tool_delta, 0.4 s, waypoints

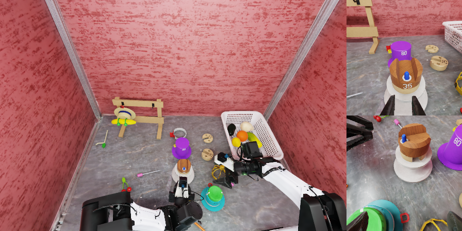R 212 758 369, -78 60 15, 22 4 98, 87. L 52 753 328, 9 18 98, 100 0 -9, 17. Camera 888, 1 72 69, 100 -2 0

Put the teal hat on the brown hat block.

R485458492498458503501 L486451451494496503499
